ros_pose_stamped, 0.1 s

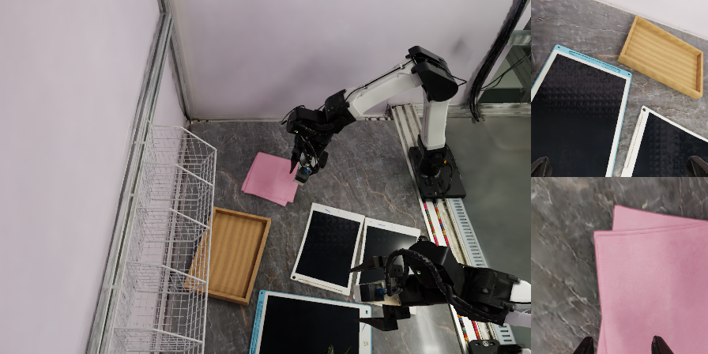R 406 -273 56, 35 14 -93, 89 -34 29, 39. L 320 161 202, 77 -18 -62, 5 -94 33, 90. Camera 520 483 1023, -1 -61 -79, -100 2 0
right_pose: {position: {x: 0.4056, y: -0.2735, z: 0.0564}, orientation: {x: 0.797, y: 0.572, z: 0.187, w: 0.049}}
right_gripper: {position: 0.0387}
left_pose: {position: {x: 0.3201, y: 0.1609, z: 0.2019}, orientation: {x: 0.895, y: 0.092, z: 0.413, w: 0.142}}
left_gripper: {position: 0.0898}

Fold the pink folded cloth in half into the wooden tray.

right_pose: {position: {x: 0.4085, y: -0.2679, z: 0.0424}, orientation: {x: 0.797, y: 0.572, z: 0.188, w: 0.050}}
right_gripper: {position: 0.0376}
